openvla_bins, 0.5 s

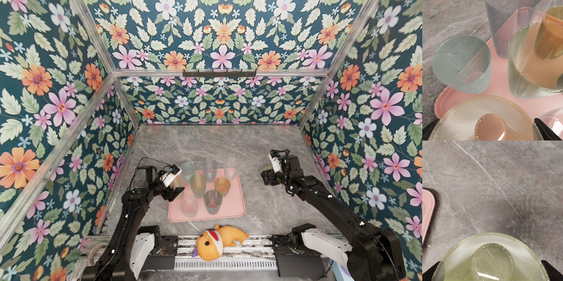R 292 160 844, -16 1 99, 97 -19 16, 82. L -161 196 801, 54 -1 84, 67 62 -42, 82. Camera 888, 0 -63 -78

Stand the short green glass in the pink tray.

128 128 128 128 128 128 214 128 128 128 128 127 128 211
